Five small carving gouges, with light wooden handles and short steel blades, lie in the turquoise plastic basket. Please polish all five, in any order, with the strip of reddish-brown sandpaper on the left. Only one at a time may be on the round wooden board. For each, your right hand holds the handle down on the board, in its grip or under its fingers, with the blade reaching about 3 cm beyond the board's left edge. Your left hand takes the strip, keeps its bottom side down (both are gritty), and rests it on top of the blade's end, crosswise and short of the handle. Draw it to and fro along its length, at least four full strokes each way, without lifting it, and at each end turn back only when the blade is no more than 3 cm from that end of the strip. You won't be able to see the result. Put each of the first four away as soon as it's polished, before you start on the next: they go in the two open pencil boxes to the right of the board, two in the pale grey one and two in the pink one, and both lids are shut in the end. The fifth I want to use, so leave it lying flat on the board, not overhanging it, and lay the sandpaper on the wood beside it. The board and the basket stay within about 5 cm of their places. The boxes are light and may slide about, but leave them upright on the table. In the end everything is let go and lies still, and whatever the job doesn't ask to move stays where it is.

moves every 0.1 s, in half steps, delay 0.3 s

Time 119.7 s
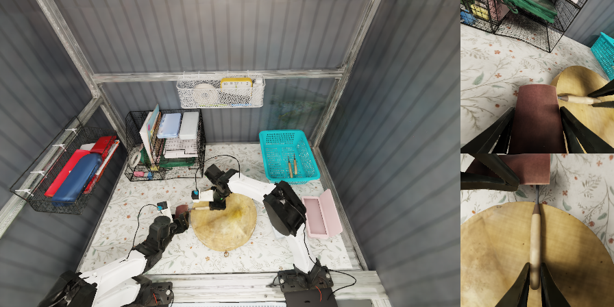C549 R472711351459591493493505600014 L437709343515553584594466505066

R543594475484500470490 L487500493
R543594475484500470490 L487498496497498504490
R543594475484500470490 L487496498497496504490
R543594475484500470490 L488490499500496504490
R543594475483500468490 L487492500
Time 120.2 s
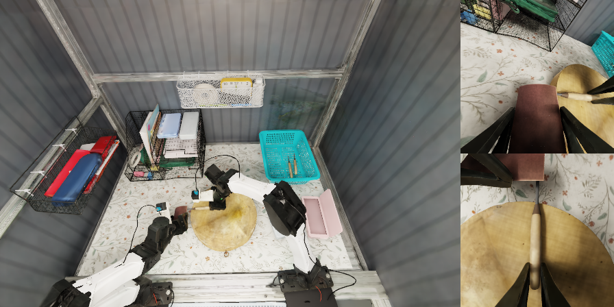C549 R472711351459591493493505600014 L437708342514553583594467505066

R543594475484500470490 L488498499
R543594475484500470490 L489504497
R543594475484500470490 L488508495
R543594475484500470490 L490508494
R543594475484500470490 L491506496
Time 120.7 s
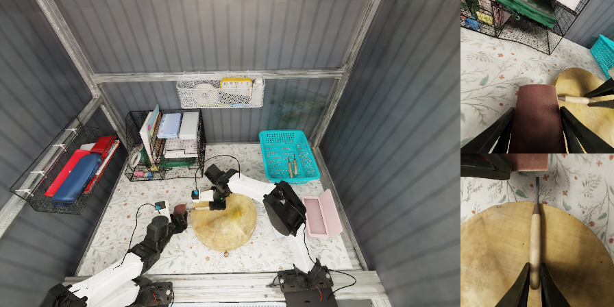C549 R472711351459591493493505600014 L436706343513552584594467506066

R543594475484500470490 L491506496
R543594475484500470490 L491506496
R543594475483500468490 L492504497
R543594475483500468490 L495502498
R543594475484500470490
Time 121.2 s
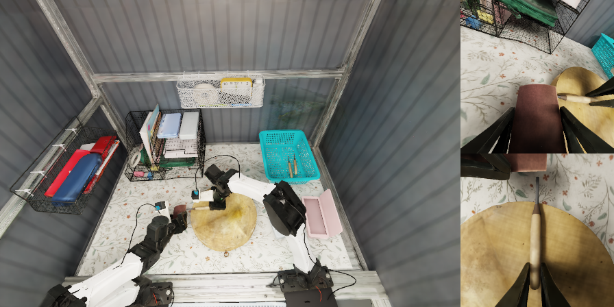C549 R472711351459591493493505600014 L436706342513553584594467506066

R543594475484500470490
R543594475484500470490
R543594475483500468490
R543594475484500470490
R533570481488500477490 L477494503
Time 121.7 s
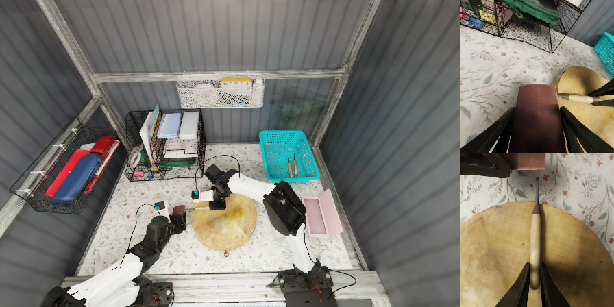C549 R472711351459591493493505600014 L435707342512554583595469507066

R522546486492500484490 L455490505
R512524494495500491490 L439486505
R503502501499500498490 L446490501497508499490
R521480498 L478500496495514498490
R543460496 L508504494495516498490
R553448493 L525504496496518497490
R570456491501514497490 L521498498499512498490
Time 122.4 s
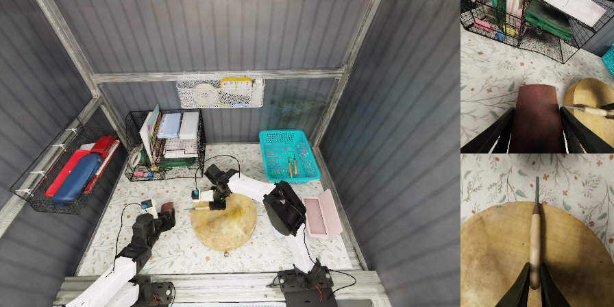C549 R472711351459591493493505600014 L421704344504552585594469514066

R583476490502526495490 L518496500501510497490
R580496490500530491490 L516496501501508497490
R578504498503536492490 L514496502501506497490
R579506504505542493490 L510496502
R577508505505542493490 L505496502
